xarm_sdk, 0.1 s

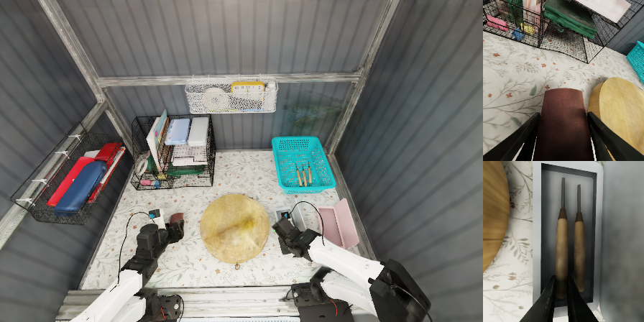R 187 -239 27, 40 -11 -91, 8 -99 15, 14. L 282 243 85, 83 -17 -53, 0 -95 32, 66. Camera -100 -36 899, 65 -3 -76, -8 -100 -3
right.set_servo_cartesian([187.0, -238.9, 27.3, 170.4, -22.9, 8.3])
right.set_gripper_position(128)
left.set_servo_cartesian([282.1, 243.2, 85.3, 148.9, -52.0, 25.7])
left.set_gripper_position(627)

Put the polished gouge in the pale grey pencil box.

right.set_servo_cartesian([186.5, -238.4, 25.3, 170.2, -22.9, 8.3])
right.set_gripper_position(239)
left.set_servo_cartesian([281.9, 243.2, 85.2, 148.9, -52.0, 25.7])
left.set_gripper_position(475)
